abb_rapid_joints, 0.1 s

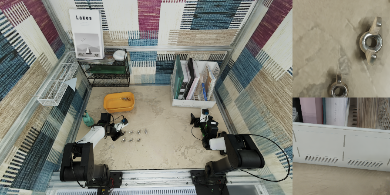R joints -2 86 13 60 -1 -3, 368 -316 98, 97 -2 -26, -1 -100 4, 89. L joints 0 80 38 -28 24 51, 269 234 36, 28 -41 -87, -82 -57 1, 26. Camera -104 64 904, 62 -1 -79, -2 -100 0
T_ROB_R: MoveAbsJ [-2.4,86.4,13.3,59.6,-1.4,-2.5], vmax, fine, tool0;
T_ROB_R: g_MoveTo 89.2;
T_ROB_L: MoveAbsJ [-0.5,80.1,37.7,-28.5,24.2,51.2], vmax, fine, tool0;
T_ROB_L: g_MoveTo 25.6;

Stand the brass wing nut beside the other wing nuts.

T_ROB_L: MoveAbsJ [-0.7,79.6,49.1,-39.5,23.9,54.3], vmax, fine, tool0;
T_ROB_L: g_MoveTo 20.4;
